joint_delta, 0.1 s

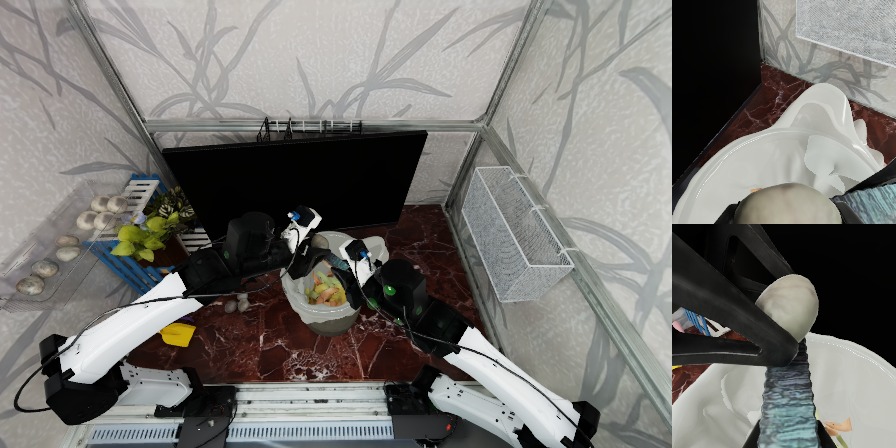R joints 47 48 54 -23 0 0, 215 -77 341, 66 69 -28, 72 -69 0, 23. L joints -51 78 84 -31 4 1, 253 -30 377, 52 -75 -41, -82 -57 1, 49. Camera -122 -65 894, 65 -1 -76, -1 -100 0

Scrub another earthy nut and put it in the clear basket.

R498496498491496499477 L539503509458533534458
